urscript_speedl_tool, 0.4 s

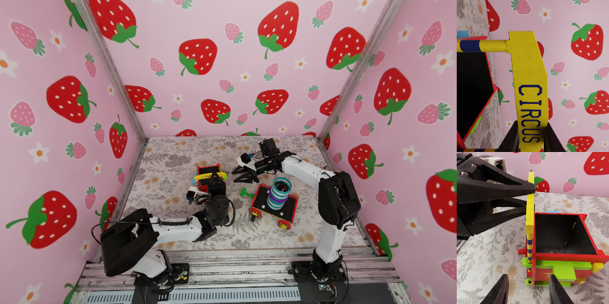R 42 674 461, -92 35 -18, -19 -1 98, 41. L -47 641 434, -17 2 99, 2 -100 2, 23. Camera 863, 1 74 67, 100 -1 0

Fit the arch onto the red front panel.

speedl(in_tool([0.000, 0.000, 0.000, 0.00, 0.00, 0.00]), a=5) # right
rq_move(147) # right
speedl(in_tool([-0.002, -0.067, -0.001, 0.00, 0.00, 0.00]), a=5) # left
rq_move(255) # left
